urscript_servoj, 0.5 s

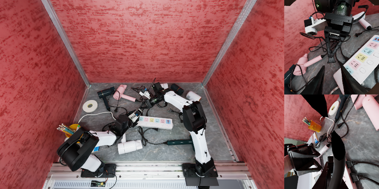R joints 27 130 105 -40 -57 -8, 386 49 126, -18 84 -52, 67 -29 -69, 13. L joints -35 88 24 47 -4 24, 335 81 130, 82 -49 -30, -57 -71 -41, 41. Camera -90 44 877, 62 0 -78, 0 -100 0
servoj([0.4651, 2.2756, 1.8287, -0.7050, -0.9872, -0.1369]) # right
rq_move(220) # right
servoj([-0.6104, 1.5357, 0.4183, 0.8191, -0.0754, 0.4141]) # left
rq_move(144) # left

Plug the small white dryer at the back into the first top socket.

servoj([0.5436, 2.2117, 1.8508, -0.8482, -0.7096, -0.3570]) # right
rq_move(255) # right
servoj([-0.6109, 1.4421, 0.3733, 0.6183, -0.0872, 0.8273]) # left
rq_move(162) # left
